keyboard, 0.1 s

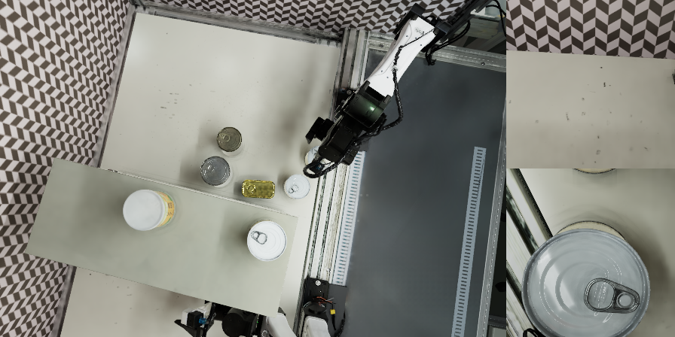R 201 922 146, -13 97 -21, -82 1 57, 95. L -202 918 -280, -98 16 9, 10 0 100, 95. Camera 1038, -1 100 10, 100 1 0

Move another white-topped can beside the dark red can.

R> a1 f10 s2 k1 j1
